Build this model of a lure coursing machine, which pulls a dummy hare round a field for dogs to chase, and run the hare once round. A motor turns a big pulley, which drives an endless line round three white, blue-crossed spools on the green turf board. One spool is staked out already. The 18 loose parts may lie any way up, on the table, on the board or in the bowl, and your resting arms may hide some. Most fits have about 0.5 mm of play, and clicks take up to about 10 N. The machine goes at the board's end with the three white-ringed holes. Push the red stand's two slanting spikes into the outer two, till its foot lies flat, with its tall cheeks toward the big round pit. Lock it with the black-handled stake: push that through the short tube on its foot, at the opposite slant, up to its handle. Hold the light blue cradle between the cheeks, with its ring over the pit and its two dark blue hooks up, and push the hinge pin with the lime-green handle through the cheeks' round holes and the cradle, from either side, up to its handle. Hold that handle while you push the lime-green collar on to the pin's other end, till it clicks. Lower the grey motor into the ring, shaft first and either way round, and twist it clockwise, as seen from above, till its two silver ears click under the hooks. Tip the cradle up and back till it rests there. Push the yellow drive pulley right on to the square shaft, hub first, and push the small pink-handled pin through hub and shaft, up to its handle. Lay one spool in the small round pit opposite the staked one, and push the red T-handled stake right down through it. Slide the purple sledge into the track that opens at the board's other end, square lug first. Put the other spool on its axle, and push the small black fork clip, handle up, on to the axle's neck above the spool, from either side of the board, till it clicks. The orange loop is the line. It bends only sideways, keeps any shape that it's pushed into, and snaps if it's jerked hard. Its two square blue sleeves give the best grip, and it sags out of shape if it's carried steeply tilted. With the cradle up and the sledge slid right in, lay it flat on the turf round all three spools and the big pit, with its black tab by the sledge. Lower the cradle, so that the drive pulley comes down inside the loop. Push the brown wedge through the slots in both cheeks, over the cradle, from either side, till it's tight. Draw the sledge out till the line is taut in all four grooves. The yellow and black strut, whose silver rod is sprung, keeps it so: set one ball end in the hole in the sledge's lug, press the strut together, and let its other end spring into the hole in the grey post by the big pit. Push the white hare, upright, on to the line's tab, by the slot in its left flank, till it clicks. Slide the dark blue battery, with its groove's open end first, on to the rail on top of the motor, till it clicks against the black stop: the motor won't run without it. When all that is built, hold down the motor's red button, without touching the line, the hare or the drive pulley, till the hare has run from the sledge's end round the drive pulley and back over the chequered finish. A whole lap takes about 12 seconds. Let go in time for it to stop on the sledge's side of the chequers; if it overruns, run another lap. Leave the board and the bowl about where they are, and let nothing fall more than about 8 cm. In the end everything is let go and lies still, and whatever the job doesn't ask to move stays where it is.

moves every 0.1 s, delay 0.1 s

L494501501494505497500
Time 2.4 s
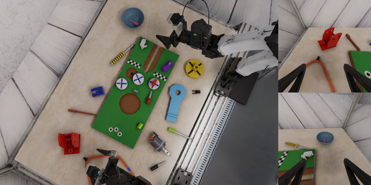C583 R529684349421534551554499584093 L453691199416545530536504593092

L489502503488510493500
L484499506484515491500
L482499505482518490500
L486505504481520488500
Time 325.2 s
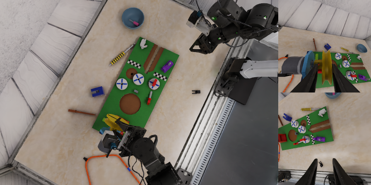C583 R558666318455589503561528574038 L482652238433555550545478586033

L499504494
L499503495
L500501496
L500501496
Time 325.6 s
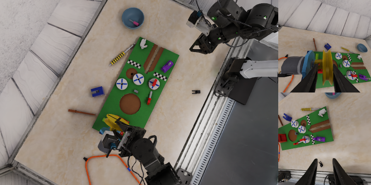C583 R558666318455589503561528574038 L482653238433555550546478586033

L500501496
L499501497
L499501497
L500502498
L500501498
L500502498
L500502498
L500502498
L500502498
L500502498
L500502498
L500502498
L500502499
L500502499
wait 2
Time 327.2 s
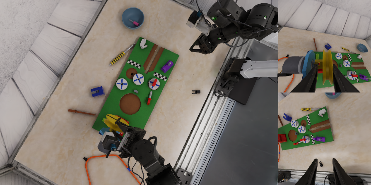C583 R558666318455589503561528574038 L482653237433555550546478586033

hold
R489502510502500499500 L505495491
R478504520503499498500 L511488483
R475504521503499499500 L512486481499499499500
R469503526505498500500 L504481476500498500500
R468502529505498500500 L495479473502496502500
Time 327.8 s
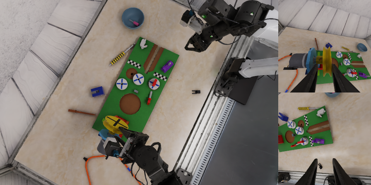C583 R553669321460592502562526574038 L485650232432555549545479587033

R464502533505498499500 L489475470503495503500
R463507534505498498500 L482471466504494505500
R465508533505498498500 L480471474506496506500
R466508533505498498500 L477473479507498506500
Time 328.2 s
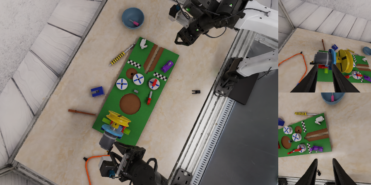C583 R544672328463593503562523575038 L481647221428555542538480590033

R466508534504498497494 L477474482507499507500
R465509534504498497494 L477472484507500508500
R467510532504498496500 L477471487507500509500
R469511532503497496495 L479471492507501509500
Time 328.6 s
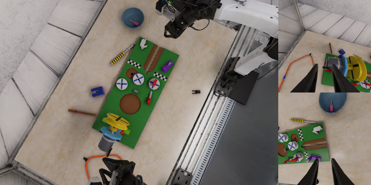C583 R532676339467594505562518577032 L472644207422553533527482594033

R469512532503497495495 L481471496508502509500
R471512531502498495500 L483470499508503510500
R473515530502498494500 L485470501508504510500
R475516529501498493500 L486470503507504510500
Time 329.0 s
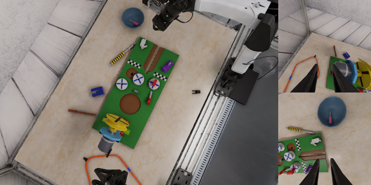C583 R520679348470595507561514578028 L467643199419551528522482596033

R475517529501498493500 L488471504507504510500
R475520528501498493495 L490472508507505509500
R478523525501498493495 L493472512507505509500
R481524522500498493500 L494474514507506508500
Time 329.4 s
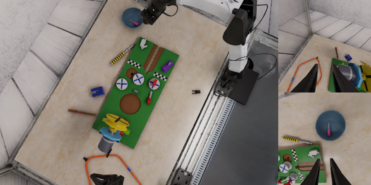C583 R509683358472596509560510579025 L465642196418550526520482596033

R489520516500498494500 L495474515507506508500
R494519513500499494500 L495474515507506508500
R497519511499499495500 L495474514507505508500
R496518512500499496500 L495475512506504508500
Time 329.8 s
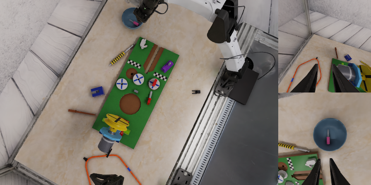C583 R503688362475596509559507580023 L464641197417549528522481596033

R497520510499499496500 L496480510505503506500
R500518507499499495500 L497489507503502504500
R500515507499499496500 L499497504
R500514506500499497500 L499501501
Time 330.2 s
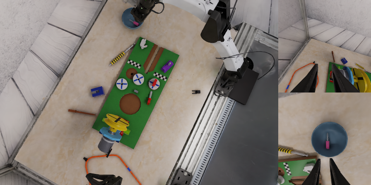C583 R501691365476597509559507581023 L463635199415542533525478594033

R501515506499499497500 L500503500
R500517506499500497500 L500504500
R499518507499500497500 L500504500
R501516506499500497500 L500503500
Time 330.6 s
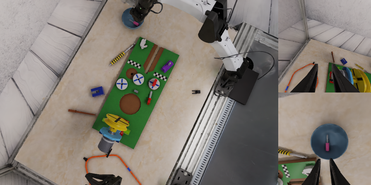C583 R499693366476597510558506581023 L463634199415541533526478594033

R502512505499500497500 L501503500
R503509504 L501503500
R503508504 L501502500
R505509503499500497500 L501502500
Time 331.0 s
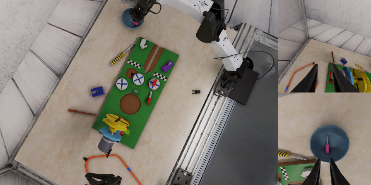C583 R499694366477597510558506581023 L463635199415541533526478594033

R505510503499500497500 L501502500
R504509503 L501502500
R503506502 L501502500
R501502501 L501502500
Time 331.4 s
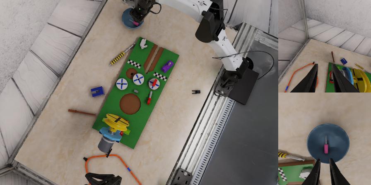C583 R500697367479597509559505581023 L463635199415541533526478594033

L501502500
L501502499
L501502499
hold
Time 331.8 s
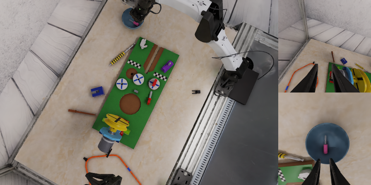C583 R500697367479597509559505581023 L463635199415542533526478594033

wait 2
R498504501
R496509503501499500500
R495514504
R494518505
R493519505
R493519505
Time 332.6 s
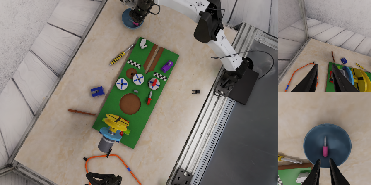C583 R499700368480598509558505581023 L463635199415542533526478594033

R495514504
R495512504
R495510503
R496512503
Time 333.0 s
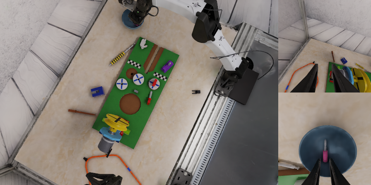C583 R498704369480597509558505581023 L463635199415542533526478594033

R498513502
R499515501
R500517500
R501519500
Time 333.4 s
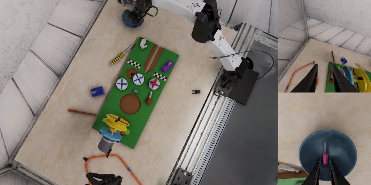C583 R497704369478597510558505582023 L463635199415542533526478594033

R502518499
R502515499
R502512499
R502511499
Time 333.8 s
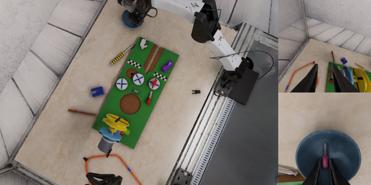C583 R497706369478597510558505582023 L463635199415542533526478594033

R502510499
R502511499
R502509499
R501506499
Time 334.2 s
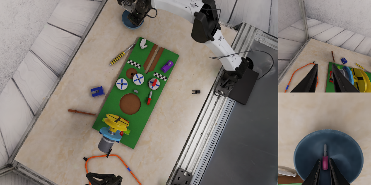C583 R497707369478597510558505581023 L463635199415542533526478594033

R501503500
hold
hold
hold
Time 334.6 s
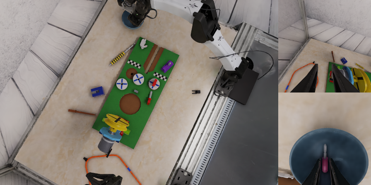C583 R497709369479597509558505581023 L463635199415542533526478594033

R500499500500500499477
R500500500500500499477
R500499500500500500489
R501499500500500500490
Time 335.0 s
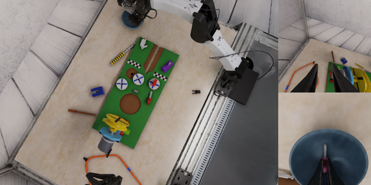C583 R497709369479597509558504581012 L463635199415542533526478594033

R501499500500500500490
R501499500
R501499500
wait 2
R504485496500500499490 L502500505496506502500
R508472492499499498490 L504500510492512503500
R508472492 L504500510492511503500
R508458490 L503499507494508503500
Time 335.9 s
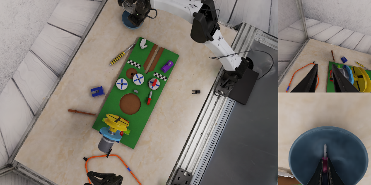C583 R498709369482598508558504581012 L464635200417542536530481593033

R507448488502499503490 L501499504496505502500
R507437487503498505490 L500499502497503501500
R510431481504498506490 L500499502
R512434476504497506490 L500499502
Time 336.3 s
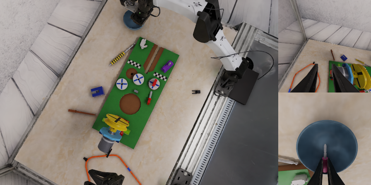C583 R502701366484598507558504582012 L464635201418542538535485592033

R515444472503496504490
R517453469502496503490
R520460468502496503490
R522463467502496503490 L499498500
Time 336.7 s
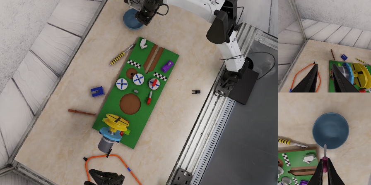C583 R508689358483598507555503583012 L464636202418543538536486592033

R521464467502496504490 L499498500
R519464468503496506490 L499497500
R519468467503496506490 L499497501
R520472466503496506490 L499497500
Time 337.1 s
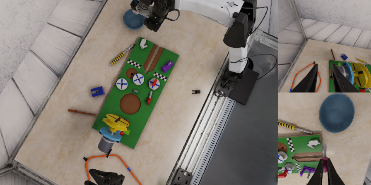C583 R517683347485599506552503586012 L464636202418543538536486592033

R520475466503497506490
R520478466503497506490
R520481466503497506490
R520483465502497506490
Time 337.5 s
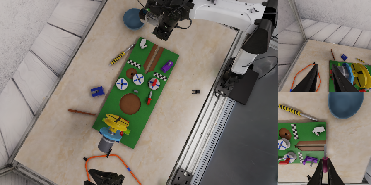C583 R526680336485599506547502588012 L464635202418543539536486592033

R520486466502497506490
R519489465502498506490
R518493464502498506490
R517495465502498506490
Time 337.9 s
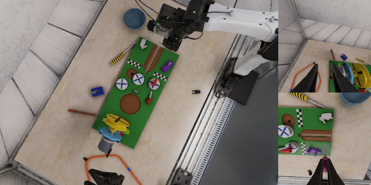C583 R534679324484599505542502591012 L464635202418543539536486592033

R515498465502498506490
R513500465502498506490
R512502466502498506490
R509505465501498507490
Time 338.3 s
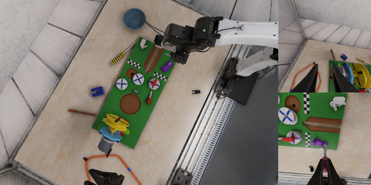C583 R542682312484599505536501593012 L464635202418543539536486592033

R507508465501498507490
R505509465501498508490
R502511465500498508490
R499512465500499508490
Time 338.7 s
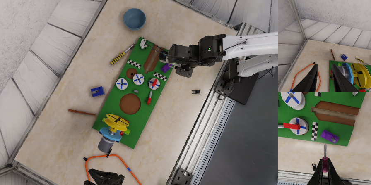C583 R547688300484599505530500595012 L464635202418543539536486592033

R496513465500499508490
R495517466500499508490
R495519469499499507490
R494520473499500506490
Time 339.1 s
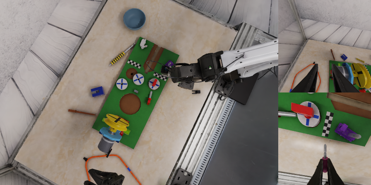C583 R549696288482598505524500597012 L464635202418543539536486592033

R492513482499501506490
R492513486499501505490
R493511489500501505490
R495513489500501504490
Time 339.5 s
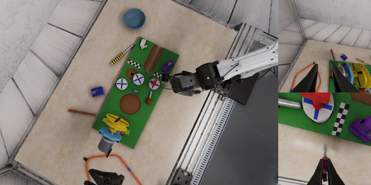C583 R549702283480598504522500598012 L464635202418543539536486592033

R496511490500501503490
R495506493499501504490
R495504494499501504490
R497504495500501503490
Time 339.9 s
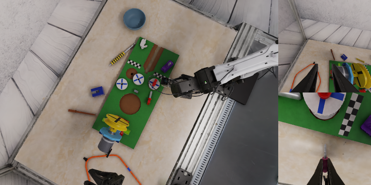C583 R550706280480598504521500598012 L464635202418543539536486592033

R498505494
R499506494
R500506495500501501490
R499504496
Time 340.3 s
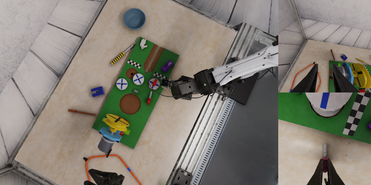C583 R550709279480598504521500598012 L464635202418543539536486592033

R497501497
R497499497
R498499498
R498499498
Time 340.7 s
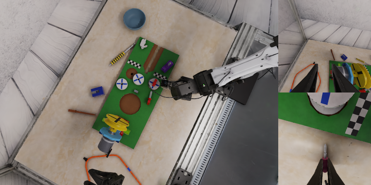C583 R550710279481598504521500598012 L464635202418543539536486592033

R498499498
R498498498
R498498499
hold
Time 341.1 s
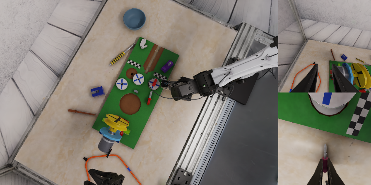C583 R550710278480598504521500598012 L464635202418543539536486592033

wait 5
R499501499
R498503499
R499505500
R501508500
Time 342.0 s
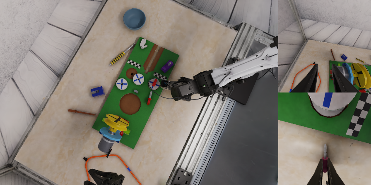C583 R549710278479598504522500598012 L464635202418543539536486592033

R502508501
R502507501
R501505500
R502505501
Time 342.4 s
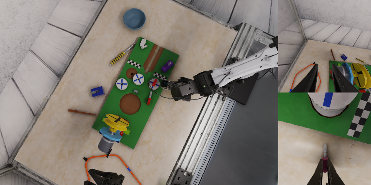C583 R549711278478597504522501598012 L464635202418543539536486592033

R503505501
R503505501
R503505501
R503505501
R503505501501499498514
R503504501501499498513
R503504501501499499511
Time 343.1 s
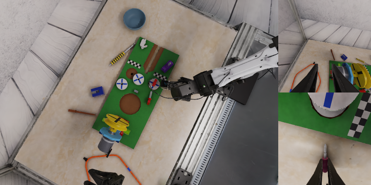C583 R549711278478598504522501598018 L464635202418543539536486592033

hold
hold
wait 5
R506487503500501500500 L511510507502498494500
R511474506500502500500 L521519513504497487500
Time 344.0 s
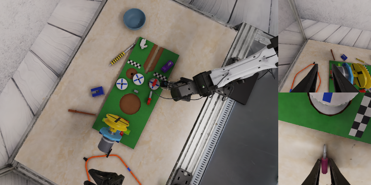C583 R550712278479598505521500598024 L464635202418543539536486592033

R511472506 L521521513504497486500
R508461508498504504500 L525524512502496484500
R505456510497505507500 L527524512501495484500
R503449512496506510500 L532525516501496483500
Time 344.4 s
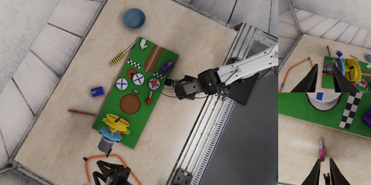C583 R554706280479598505522500597024 L471640208424550542535477591033

R502447516496508513500 L533528516500495483500
R503449519496509514500 L533530514498494482500
R505453521496509514500 L532531514497494483500
R505455522497509515500 L532530513496493484500
